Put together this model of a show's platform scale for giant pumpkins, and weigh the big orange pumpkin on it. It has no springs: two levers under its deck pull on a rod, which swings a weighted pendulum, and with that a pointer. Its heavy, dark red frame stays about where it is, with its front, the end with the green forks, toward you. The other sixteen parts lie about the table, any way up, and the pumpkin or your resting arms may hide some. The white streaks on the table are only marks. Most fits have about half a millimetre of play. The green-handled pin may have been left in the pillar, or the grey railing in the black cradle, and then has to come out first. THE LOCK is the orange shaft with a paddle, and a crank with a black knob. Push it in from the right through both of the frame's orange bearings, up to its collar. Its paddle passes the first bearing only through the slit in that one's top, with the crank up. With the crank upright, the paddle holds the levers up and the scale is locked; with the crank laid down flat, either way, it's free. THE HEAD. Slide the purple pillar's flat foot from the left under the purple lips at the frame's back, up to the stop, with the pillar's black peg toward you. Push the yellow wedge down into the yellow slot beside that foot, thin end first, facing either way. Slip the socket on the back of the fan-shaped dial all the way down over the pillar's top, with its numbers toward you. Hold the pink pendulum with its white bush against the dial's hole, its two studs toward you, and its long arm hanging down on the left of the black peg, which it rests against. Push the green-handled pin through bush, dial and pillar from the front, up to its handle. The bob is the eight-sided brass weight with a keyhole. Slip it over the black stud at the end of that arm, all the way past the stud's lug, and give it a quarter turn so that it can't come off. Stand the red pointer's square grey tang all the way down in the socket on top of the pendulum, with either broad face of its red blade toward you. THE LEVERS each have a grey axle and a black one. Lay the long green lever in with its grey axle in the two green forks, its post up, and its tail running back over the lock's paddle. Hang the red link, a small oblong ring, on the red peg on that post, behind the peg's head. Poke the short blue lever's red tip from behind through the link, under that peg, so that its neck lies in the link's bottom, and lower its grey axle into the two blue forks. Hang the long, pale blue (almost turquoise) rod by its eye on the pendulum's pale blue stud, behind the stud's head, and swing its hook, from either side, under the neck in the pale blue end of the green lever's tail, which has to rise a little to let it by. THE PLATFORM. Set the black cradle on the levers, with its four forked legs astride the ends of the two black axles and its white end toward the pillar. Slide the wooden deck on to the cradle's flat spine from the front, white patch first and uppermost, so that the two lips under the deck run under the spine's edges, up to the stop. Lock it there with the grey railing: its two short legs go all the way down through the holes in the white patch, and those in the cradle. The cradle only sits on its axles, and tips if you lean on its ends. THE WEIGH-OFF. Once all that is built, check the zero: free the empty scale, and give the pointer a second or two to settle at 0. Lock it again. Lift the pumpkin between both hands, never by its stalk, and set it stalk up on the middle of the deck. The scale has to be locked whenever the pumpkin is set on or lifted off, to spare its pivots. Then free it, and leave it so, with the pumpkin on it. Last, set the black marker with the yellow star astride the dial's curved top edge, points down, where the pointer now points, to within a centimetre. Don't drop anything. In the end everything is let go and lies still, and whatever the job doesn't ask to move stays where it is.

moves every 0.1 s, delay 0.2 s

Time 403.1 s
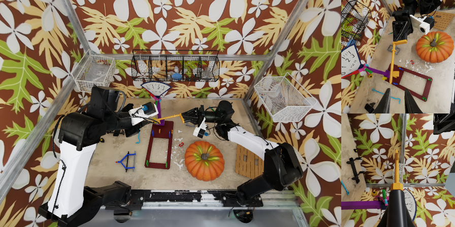C551 R516639358400500506501400505012 L481613330562562548531537413020

R508529519482502495490
R510533520480502495490
R511535519478502494490
R508528515482501496490
R511533516479502495490
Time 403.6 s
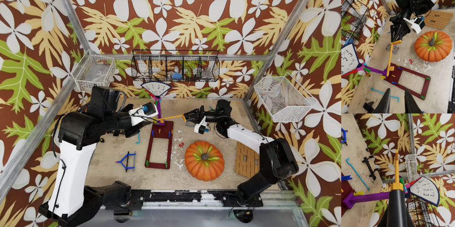C551 R520649365401507509495404526012 L481613330561563547531536412020

R512537515477502496490
R516542518474503495490
R518547518471504495490
R518547515470503496490
R517546512470503497490
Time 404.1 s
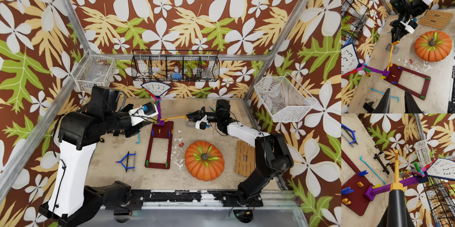C551 R525662373402516513492414551012 L481613330561563547531536412020

R518545509470503498490
R518545507470504498490
R518544505470504499490
R518544504470504500490
R518545502470504501490
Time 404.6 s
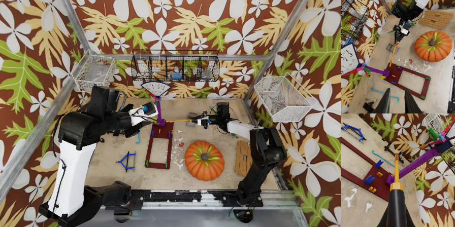C551 R533678378404525514494436577012 L481613330561563547531536412020

R518545500470504501490
R517543498471504502490
R515540496472503503490
R513537495475503504490
R511534494477502504490
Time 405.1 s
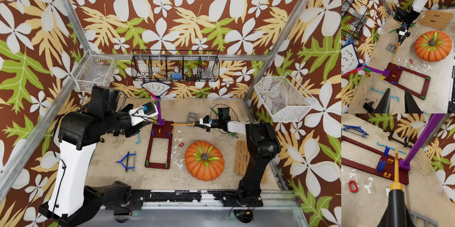C551 R541694380406532514502464593012 L481613330561563547531536412020

R510533493478502504490
R509532492479502504490
R506524493484501504490
R504521493486501505490
R503519493488500505490
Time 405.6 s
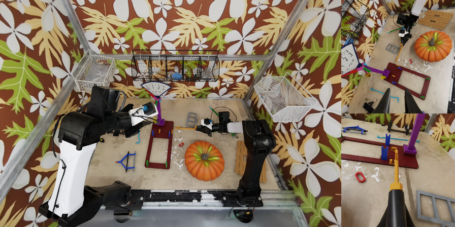C551 R545706379407535512508486599012 L481613330561563547531536412020

R502518493490500505490
R500518493491499505490
R498515493493499505490
R496514492494498504490
R496513492495498504490
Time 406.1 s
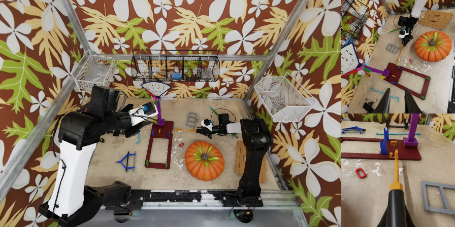C551 R546711379407535512511494599012 L481613330561563547531536412020

R495513491496498504490
R495515492496498504490
R494516491496498504490
R494516489495497504490
R494513488495497503490
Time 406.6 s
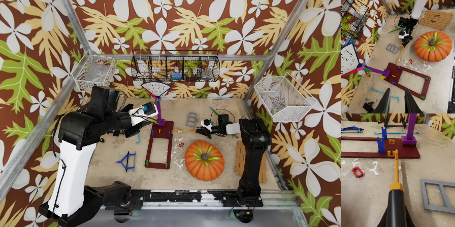C551 R546713381407534513512495599012 L481613330561563548531536412020

R495511488495497503490
R496509489496497503490
R497509489496497503490
R497509489496497503490
R497508489496497503490
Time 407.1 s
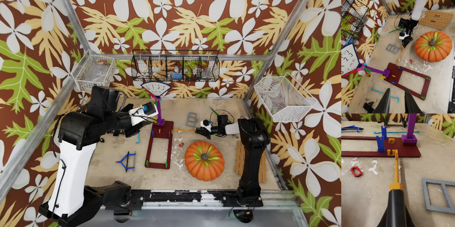C551 R545714380407534513512496599012 L481613330561563548531536412020

R497505491497498502490
R498502495
hold
hold
hold
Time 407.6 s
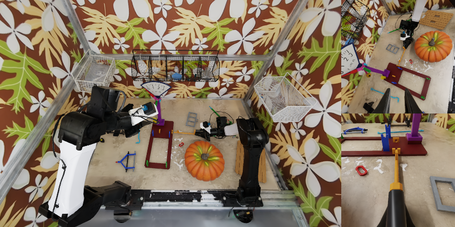C551 R544717377406532509510500600012 L481613330561563548531536412020

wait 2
R500501501
R499501501
R498501501500499500490
R497501501
R496501501
R496499502
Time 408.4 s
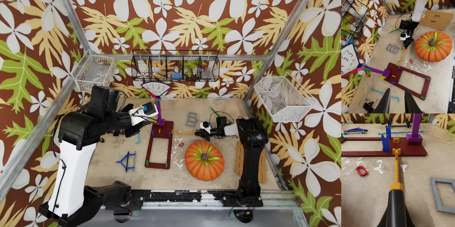C551 R544717377406532509509500600012 L481613330561563548531536412020

R497498503
R498497504
R499497504
R499497504
R499497504
R499498504
R499498503
R500499502
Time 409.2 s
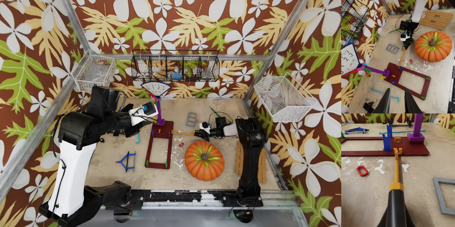C551 R543717377406532508509500600012 L481613330561563548531536412020

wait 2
R499500501
R498500500
R496500500
R496500501
R496501501
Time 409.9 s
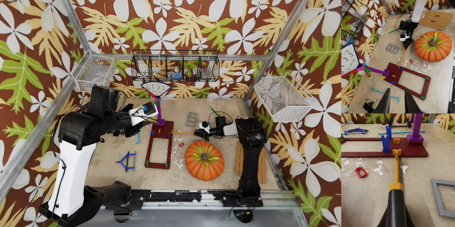C551 R542717378406532508508500600012 L481613330561563548531536412020

R496501501
R496501501
R496501500
R495501500
R494501500
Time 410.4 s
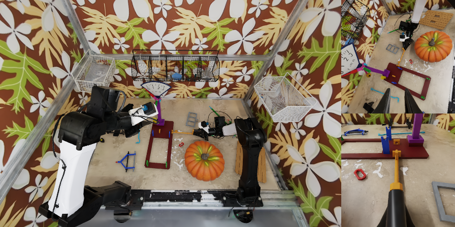C551 R541717378405531508509500600012 L481613330561563548531536412020

R491501501
R490501501
R492501501
R493501501
R493501501
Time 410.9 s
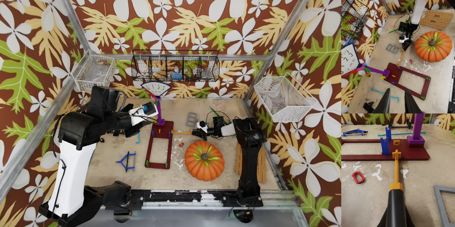C551 R538717378405532508508500600012 L481613330561563548531536412020

R492501501
R491500501
R493501501
R496501500
R498501500
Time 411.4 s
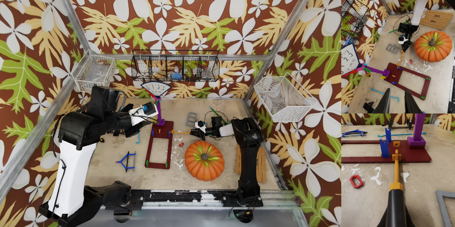C551 R536717378405532508508500600012 L481613330561563548531536412020

hold
hold
R494501501
R488501501
R484501501
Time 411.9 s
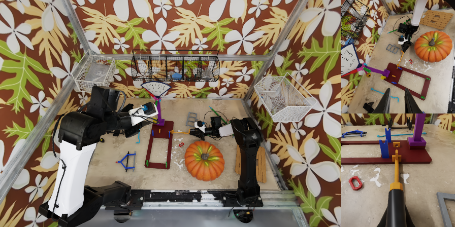C551 R535717379405532508508500600012 L481613330561563548531536412020

R482501501
R482500502500500501490
R482501502
R487500502
R489500501
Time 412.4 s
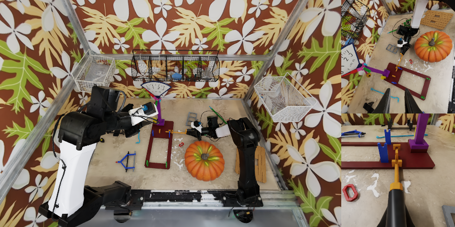C551 R528717379405531508508499600012 L481613330561563548531536412020

R490500501
R489500501
R491500501
R491500501
R491500501
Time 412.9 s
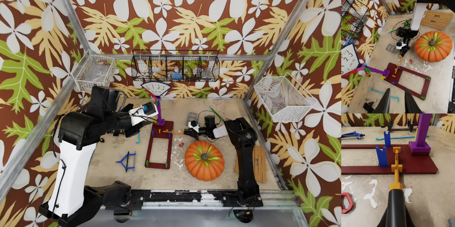C551 R524717379405531508508500600012 L481613330561563548531536412020

R490500501
R491500501
R494500501
R496500501
R498500501
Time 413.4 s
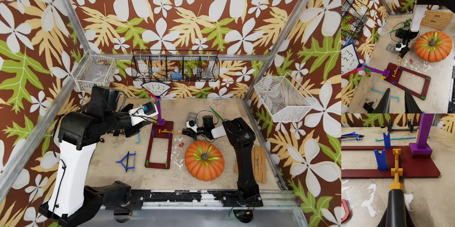C551 R522717379405531508508500600012 L481613330561563548531536412020

R498500501
hold
hold
hold
hold
hold
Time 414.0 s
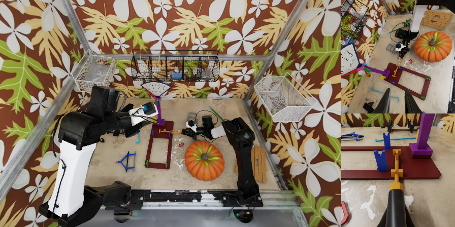C551 R521717380405531508508500600012 L481613330561563548531536412020

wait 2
R500500500499500499490
R500500500496500499490
R499500500493500499490
R499500500491500499490
R500501500490500500490
R500501499496501500490
R500501499501501500490
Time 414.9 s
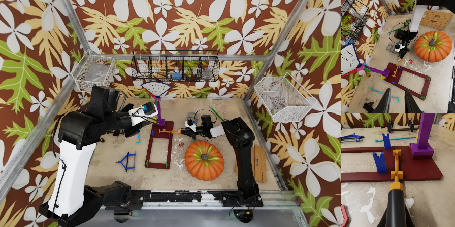C551 R520717380405532506508504600012 L481613330561563548531536412020

R500501499506501500490
R500502499509501499490
R500501499511501499490
R500501500512501499490
R500501500511501499490
